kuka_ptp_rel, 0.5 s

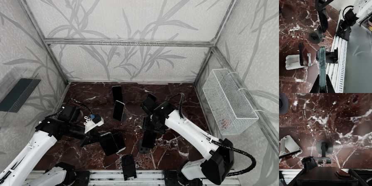R joints 40 81 74 -73 2 48, 210 -131 185, 15 9 -98, -13 -98 -12, 71. L joints -17 57 53 -66 51 35, 140 125 227, -2 -80 -60, -87 -28 40, 8. Camera -116 -47 886, 64 -2 -77, 0 -100 2

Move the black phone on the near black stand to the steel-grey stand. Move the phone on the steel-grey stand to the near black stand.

R: PTP_REL {A1 0.45, A2 2.03, A3 0.26, A4 0.53, A5 -0.08, A6 -0.47}
R: GRIP(58.4)
L: PTP_REL {A1 3.56, A2 -3.57, A3 -1.19, A4 -3.67, A5 0.11, A6 2.94}
L: GRIP(0.0)
